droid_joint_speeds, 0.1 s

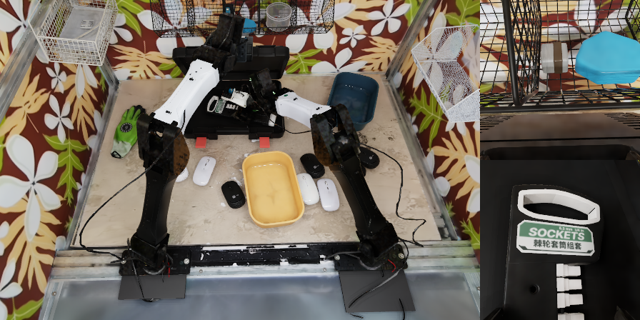R joints 29 146 119 -16 -18 -44, 543 65 45, 44 61 -65, 90 -29 34, 74. L joints -27 128 131 -33 -22 -12, 583 75 286, 89 -4 -46, -5 -100 -1, 84. Camera -186 44 869, 52 1 -86, -2 -100 -2

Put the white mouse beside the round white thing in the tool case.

[0.06, -0.56, -0.65, 0.02, 0.00, 0.18, 0.22, -0.01, 0.00, 0.01, 0.00, -0.02, -0.02, 0.00]
